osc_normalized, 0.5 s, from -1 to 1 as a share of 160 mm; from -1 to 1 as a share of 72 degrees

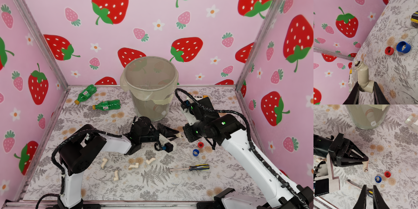R 258 -174 227, 49 24 -84, 45 -89 1, 12. L 304 -130 118, 20 -95 -23, -48 12 -87, 22. Camera -146 -43 875, 64 0 -76, -1 -100 -1

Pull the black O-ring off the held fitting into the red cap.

[0.040, 0.020, -0.058, 0.001, -0.002, 0.001, 0.76, 0.015, -0.017, 0.002, -0.032, -0.089, -0.025, 0.74]
